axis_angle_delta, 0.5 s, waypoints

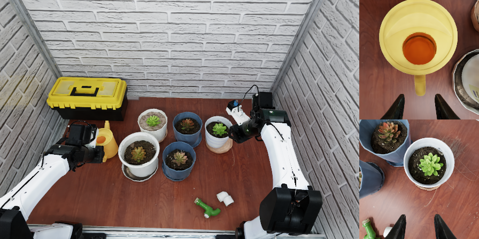R 356 -283 220, 40 25 -88, 50 -87 -2, 39. L 312 279 118, 49 1 -87, 0 -100 -1, 40. Camera -108 -61 896, 62 0 -79, 1 -100 1

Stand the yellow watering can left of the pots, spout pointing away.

right position: 0.0 0.0 0.0; rotation: 0.00 0.54 -0.84 0.1; gripper: 3.9
left position: -3.6 -0.1 7.1; rotation: -0.71 -0.69 0.14 0.5; gripper: 4.0
